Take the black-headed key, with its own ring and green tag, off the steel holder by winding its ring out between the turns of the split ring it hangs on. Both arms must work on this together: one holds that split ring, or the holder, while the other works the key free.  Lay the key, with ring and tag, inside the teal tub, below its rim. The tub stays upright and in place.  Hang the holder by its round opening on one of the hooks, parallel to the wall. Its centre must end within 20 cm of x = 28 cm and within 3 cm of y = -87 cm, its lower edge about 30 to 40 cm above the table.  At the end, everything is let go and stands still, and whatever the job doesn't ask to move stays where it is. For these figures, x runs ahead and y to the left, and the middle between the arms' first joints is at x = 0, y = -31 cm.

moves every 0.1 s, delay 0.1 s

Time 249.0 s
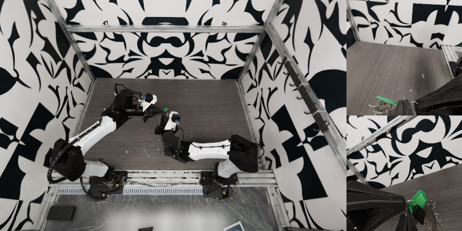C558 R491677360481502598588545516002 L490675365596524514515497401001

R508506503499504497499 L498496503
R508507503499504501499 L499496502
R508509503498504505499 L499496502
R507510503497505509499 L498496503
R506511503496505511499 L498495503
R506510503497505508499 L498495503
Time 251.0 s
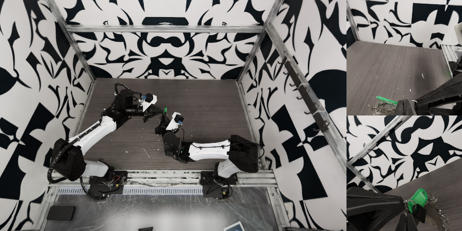C558 R492677360480501598580558515002 L490676365596524514515497401001

R508512504499505492499 L498495503
R508512504499505492499 L498495503
R508512503499505492499 L498495503
R508512503499505493499 L498495503
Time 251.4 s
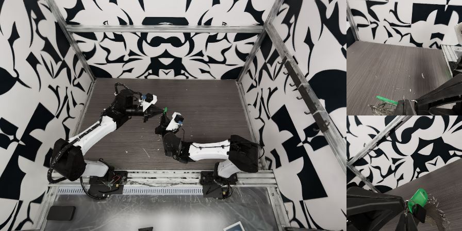C558 R492677360480501598580557516002 L490676365596524514515497401001

R508512504499505493499 L498495502
R508512504499505493499 L498495503
R508513504499505492499 L498495503503499493500
R508514504499505491499 L498495502504499488500
R508515503499505490499 L497496502505499483500
R507513503499504490499 L496494502505499480500
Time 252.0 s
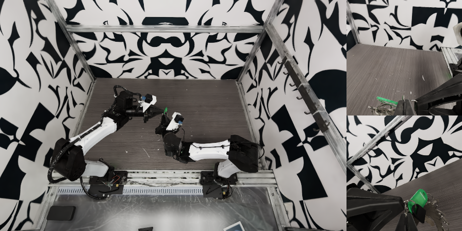C558 R492678361481501598582556515002 L490676365597519514515498401001

R506512503500504491499 L496491502505499479500
R506511504500504491499 L497490502505499478500
R506510503500504492499 L497489502504499484500
R505508503500504494499 L496487501504499489500
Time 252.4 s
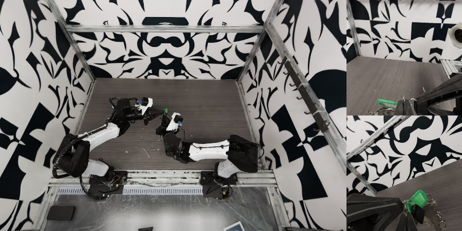C558 R493680361481502598584552515002 L490678365599502515515497401001

R504507502500504496499 L495486500503499493500
R504509501499504495499 L496489500502499495500
R502510501499502494499 L497494500501499497500
R501511501498502493499 L497496500
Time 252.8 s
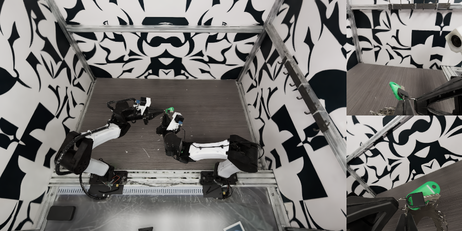C558 R493679361483501599584553514002 L489676365599496515515498401001

R501511501498502494499 L498496500
R501511501498502494499 L498496500
R501511501499502494499 L498496500
R501511501499502494499 L498496500
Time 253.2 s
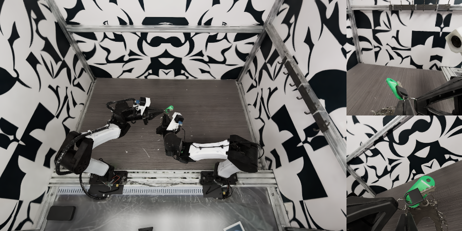C558 R493679361483501599584552514002 L489676365599496515515498401001

R501511501498502494499 L499496500
R501511501498502494499 L499496500
R501512501498502494499 L499496500
R501511501498502494499 L499496500
